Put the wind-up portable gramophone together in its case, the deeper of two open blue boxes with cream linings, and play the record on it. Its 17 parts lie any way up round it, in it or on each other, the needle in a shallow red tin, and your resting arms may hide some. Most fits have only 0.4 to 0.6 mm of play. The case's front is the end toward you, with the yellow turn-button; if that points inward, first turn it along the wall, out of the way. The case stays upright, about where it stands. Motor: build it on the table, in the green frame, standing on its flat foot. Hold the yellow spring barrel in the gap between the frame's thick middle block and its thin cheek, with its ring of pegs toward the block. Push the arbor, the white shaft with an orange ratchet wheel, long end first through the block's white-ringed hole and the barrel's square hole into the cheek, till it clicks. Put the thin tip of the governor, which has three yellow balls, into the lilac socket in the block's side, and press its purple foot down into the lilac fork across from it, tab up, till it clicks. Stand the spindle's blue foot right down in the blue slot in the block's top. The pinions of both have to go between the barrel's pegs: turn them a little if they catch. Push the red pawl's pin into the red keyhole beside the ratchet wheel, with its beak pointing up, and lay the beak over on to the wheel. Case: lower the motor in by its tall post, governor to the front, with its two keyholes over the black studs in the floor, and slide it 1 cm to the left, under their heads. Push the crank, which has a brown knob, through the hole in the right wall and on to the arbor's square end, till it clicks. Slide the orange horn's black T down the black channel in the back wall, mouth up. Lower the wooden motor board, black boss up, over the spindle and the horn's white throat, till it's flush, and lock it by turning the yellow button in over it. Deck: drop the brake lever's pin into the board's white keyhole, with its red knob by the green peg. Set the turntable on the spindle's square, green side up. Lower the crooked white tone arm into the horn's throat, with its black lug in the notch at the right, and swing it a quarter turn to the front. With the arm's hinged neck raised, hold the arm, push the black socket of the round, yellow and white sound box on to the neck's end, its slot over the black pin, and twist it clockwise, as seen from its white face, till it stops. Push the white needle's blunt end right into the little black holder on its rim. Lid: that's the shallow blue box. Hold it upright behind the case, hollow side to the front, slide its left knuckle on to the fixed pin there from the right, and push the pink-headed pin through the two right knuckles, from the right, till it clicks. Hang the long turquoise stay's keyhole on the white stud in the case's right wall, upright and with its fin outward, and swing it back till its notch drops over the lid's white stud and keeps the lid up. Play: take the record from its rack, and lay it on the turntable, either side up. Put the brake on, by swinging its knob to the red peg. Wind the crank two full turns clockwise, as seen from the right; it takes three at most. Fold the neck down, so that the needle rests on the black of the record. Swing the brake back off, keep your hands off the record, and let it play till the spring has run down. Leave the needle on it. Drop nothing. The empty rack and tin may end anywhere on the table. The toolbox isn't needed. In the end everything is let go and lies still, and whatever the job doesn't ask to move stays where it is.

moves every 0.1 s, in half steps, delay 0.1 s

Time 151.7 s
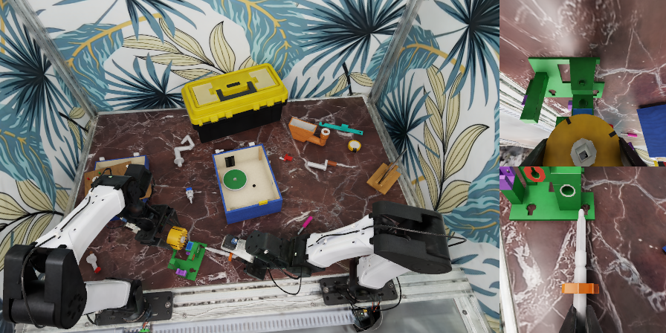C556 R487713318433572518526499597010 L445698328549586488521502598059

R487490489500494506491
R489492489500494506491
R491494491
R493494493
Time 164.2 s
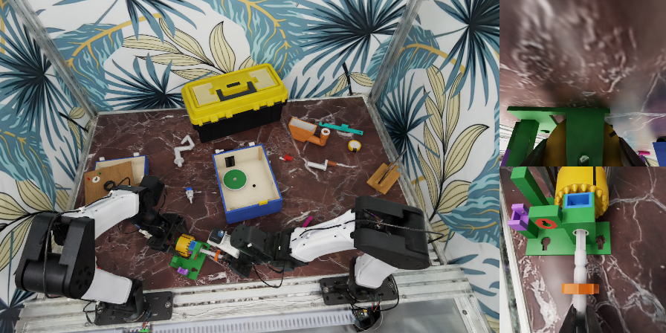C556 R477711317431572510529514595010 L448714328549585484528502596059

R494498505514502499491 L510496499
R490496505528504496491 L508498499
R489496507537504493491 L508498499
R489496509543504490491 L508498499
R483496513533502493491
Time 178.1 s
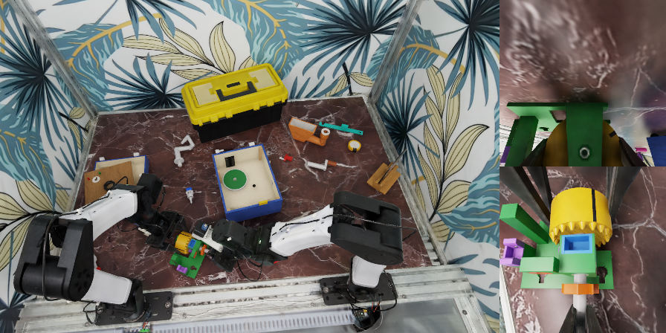C556 R467711321433573512533514594010 L447713329550586486528499596059

R453458512502500520491 L529486494498500482490
R455458512502500522491 L531486493496500482490
R447448514504500526491 L535484493496500478490
R441440515503500530491 L541482491494500475490
R436434517505500535491 L543480490494500473490
R434432517505500535491 L545478490494500471490
R436432519499498536491 L545478490494500473490
R438432519493494540491 L545478490494500473490
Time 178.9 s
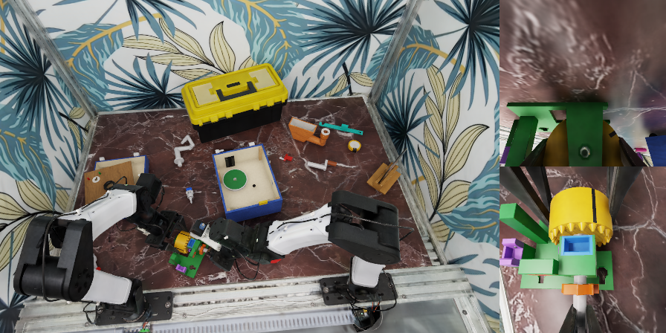C556 R466711321434574512533514593010 L447713330549586487528498596059

R439432515507498537491 L543478490494500473490
R439434509523502534491 L543480490494500473490
R439434509526508530491 L543480488492500473490
R439432513522510526491 L543480488492500473490
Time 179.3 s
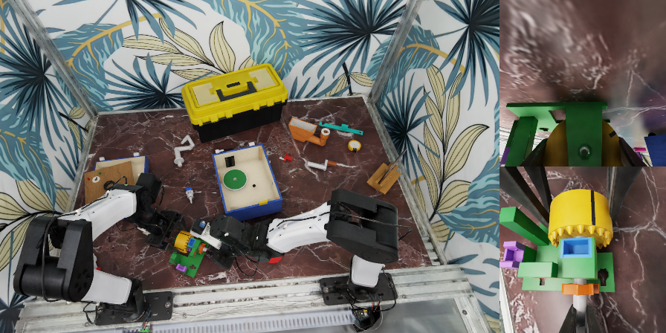C556 R466711322433574511532515594010 L447713330550586488528498596059

R440432517501504530491 L543480488492500473490
R442432519485500533491 L543480488492500473490
R441432513491498535491 L543480486492500473490
R441432509501500536491 L543480486490500473490
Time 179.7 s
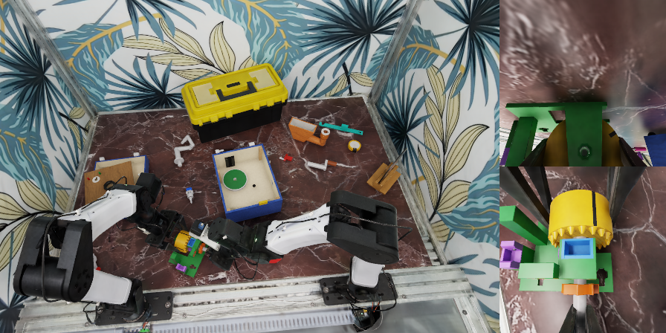C556 R466711322434574512533514594010 L447713330550586488528497596059

R441434507507500535491 L544480484490500473490
R441434509507502535491 L544480484490500473490
R443434509507502535491 L544480484490500473490
R443434509507502535491 L544480484490500473490
R443432511507502535491 L544480484490500473490
R443434511507502533491 L544480484490500473490
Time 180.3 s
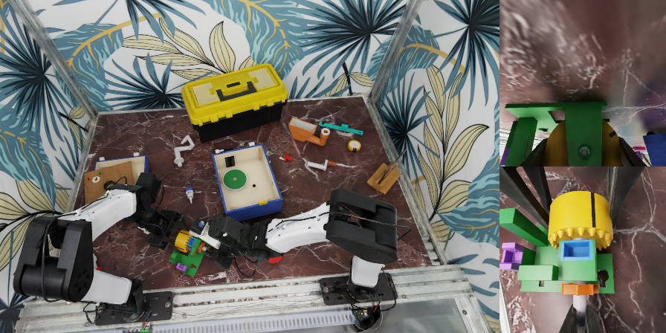C556 R466711323434574511533515593010 L447713331550586488528496596059

R443434509507502533491 L544480484490500473490
R443432509507502533491 L544480484490500473490
R443434511507502533491 L544480484490500473490
R455446510506502527491 L533484487492500479490
R465456507504502520491 L527488490493500483490
R471464506502500518491 L521490492495500486490
R472466504503500516491 L521490492495500486490
R478472502503500514491 L517492493495500490490
R482476500501500512491 L512494495497500492490
R486482501501500508491 L510494497497500492490
R490486499501500506491 L508496499499500494490
R494490498 L504498498498500496490
R498494498500500502491 L502498500500500498490
R500498498 L500500500
R500496498
R500496498
R500498498
R500496498
R500496498
R500498498
R500498498
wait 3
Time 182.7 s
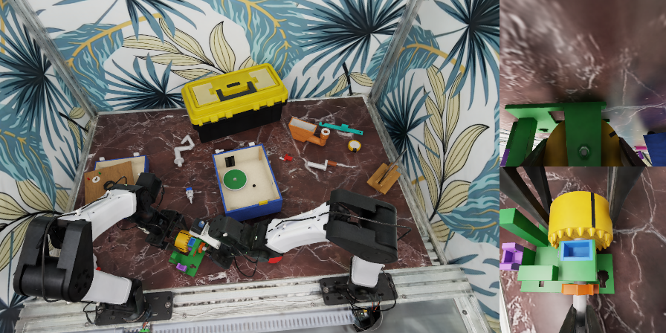C556 R466711323434574511533515593010 L447713331550586488529496596059

hold
hold
hold
hold
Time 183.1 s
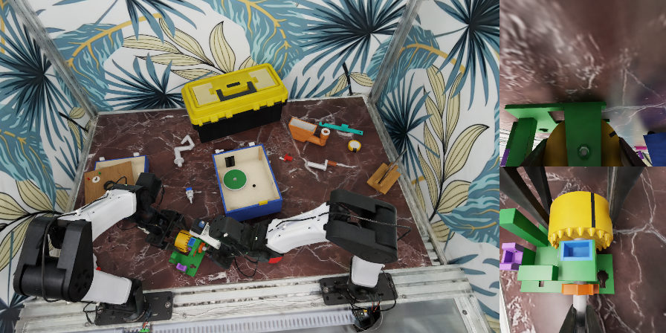C556 R466711323433573512532515593010 L447713331550586488529496596059

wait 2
R498498500
R496496504 L504498500
R479482508501500508491 L514492497499498492490
R465466511503500516491 L522488496497500486490
R465466511505500516491 L522488496497500486490
R455454514504500522491 L529484494498500482490
R447444516506502527491 L535482495496500478490
R440436517507502531491 L539478495496500476490
R436430519507502533491 L541478493496500474490
R436430519507502533491 L541478493496500474490
R438430521503498534491 L541478493496500474490
R438430521497494538491 L541478493496500474490
R438430517509496537491 L541478493496500474490
R437432513525502534491 L539478493496500474490
R435432511526506530491 L539478489494500475490
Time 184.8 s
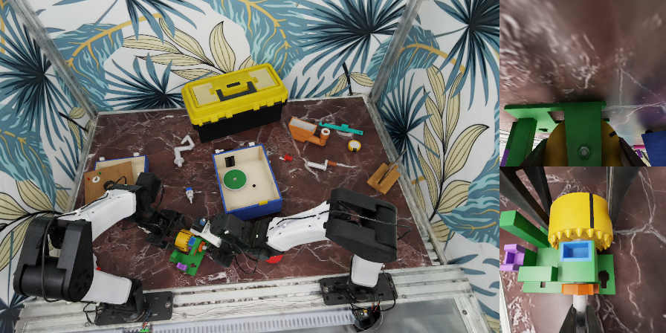C556 R466711323432573510532517593010 L447713331551586489529495596059

R435430515522510526491 L539478489494500475490
R436430519502502528491 L539478489494500475490
R438430525485498531491 L539478489494500475490
R436430519491496533491 L539478489494500475490
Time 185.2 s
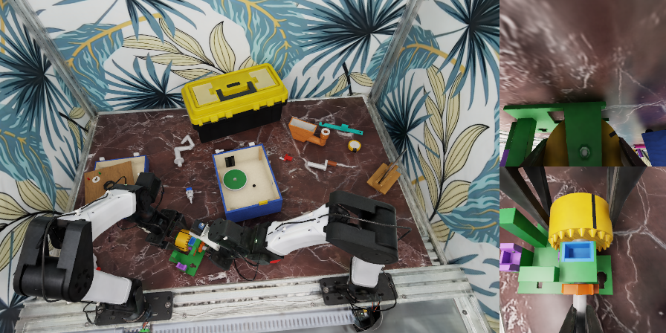C556 R466711323434573515534512593010 L447713331551585489529494595059

R437432515503498534491 L539478489494500475490
R437432513509500533491 L537480489492500477490
R437432513509500531491 L537480489492500477490
R438432517509500531491 L537480489492500477490
R438432517509500533491 L537480489492500477490
R438432517509500533491 L537480487492500477490
R438432517509500531491 L537480487492500477490
R438432517509500531491 L537480487492500477490
R438432517509500533491 L537480489492500477490
R451446514508500525491 L529484490494500481490
R461456511506500521491 L523486492495500486490
R469464509505500516491 L521490494495500488490
R469464509505500516491 L519490494495500488490
R475472508503500512491 L516492495497500490490
R481476506503500510491 L514492495497500492490
R484480505503500508491 L512494497497500494490
R488484503501500506491 L508496497
R494490501 L506496499498498496490
R496494502500500502491 L504498498
R500496500 L504500498498500498490
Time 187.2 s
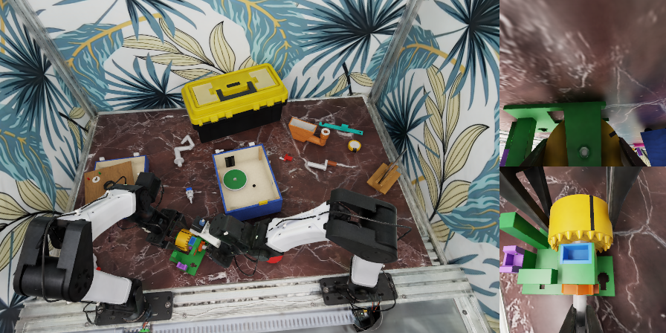C556 R465711323433573512533516593010 L448712331551585490529494595059

L504500498
L504500498
L504500498
L504500498
L504500498
L504500498
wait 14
R500498500500500500514
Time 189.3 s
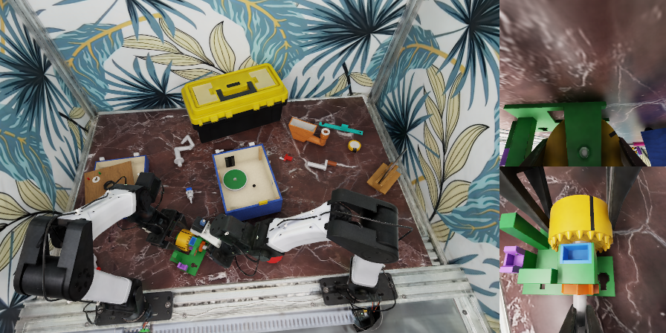C556 R466710323433573512533516593010 L448712331552585489529494595059

R502498502500502500509
R502498500500500500507
R508506499 L490506503503502506490
R518500496500498494500 L488506503503504508490
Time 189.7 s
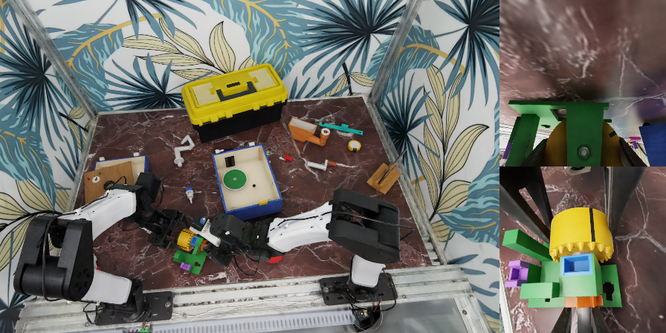C556 R465709324431571512534517592019 L449712331556582489527495596059

R529488492500498494500 L490506501503504508490
R556474505501506492500 L490506501503504508490
R583468517499514490500 L490506503503504508490
R624492548494536481500 L492504503503504506490
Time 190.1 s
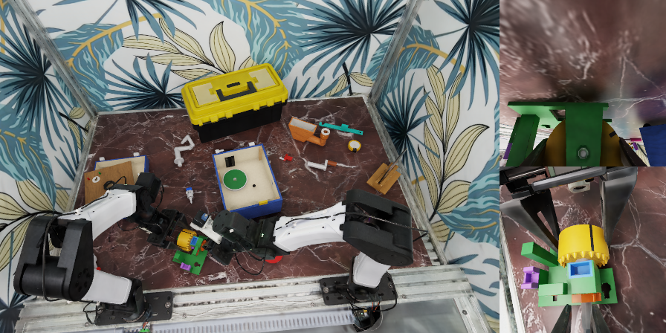C556 R466700324427567515535519592019 L449712331555583489527495596059

R652518577488556473500 L494504503504502504490
R671538587486570471500 L496502502
R680546583484576471500
R687548568484578473500
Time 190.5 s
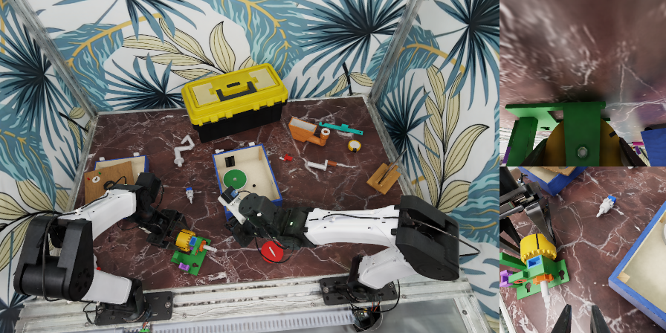C556 R484692338432565534560522577019 L448712331553584489528495596059

R690548560484580475500
R695552544484582475500
R698558535484582477500
R697568522482582472500
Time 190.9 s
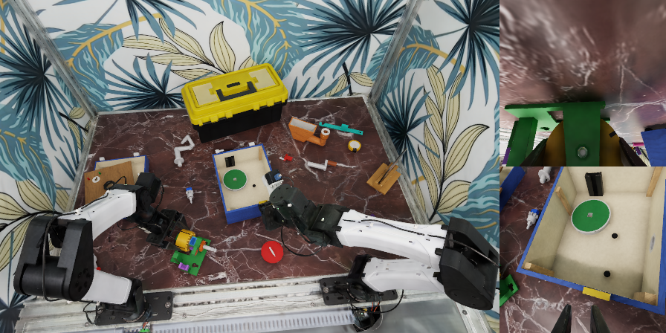C556 R509690351451566556586526544019 L448712331552585489528495596059

R693576514479582468500
R686582503475580462500
R683584497473580460500
R682580483472580455500
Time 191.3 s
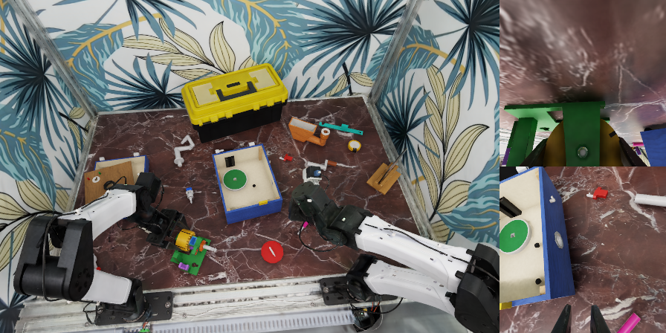C556 R534694358480570568597525503019 L448712331552585489528495596059

R679574475470578453500
R678566459470578451500
R677556449470578449500
R674540434472576448500
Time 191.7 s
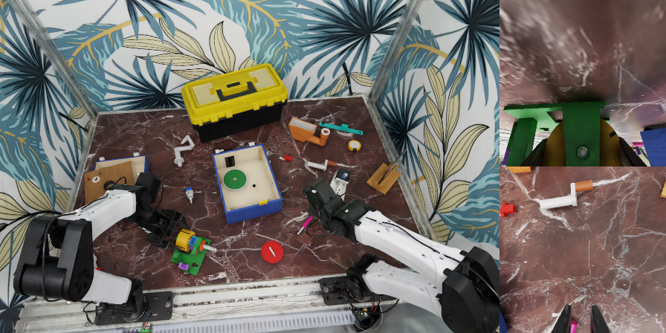C556 R557700359516576563591514460019 L448712331552585490528494596059

R673528426472576446500
R645516426474562450500
R616506429476546456500
R577502442477526464500
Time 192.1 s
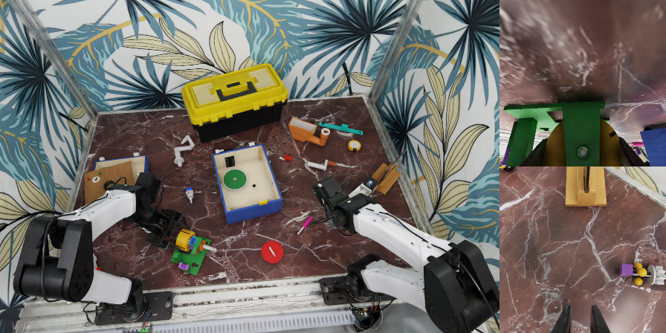C556 R578703354549574547570499429019 L448712331552585490528494596059

R552502454476512472500
R537504461476504476500
R531506462476502478500
R529506464476500478500
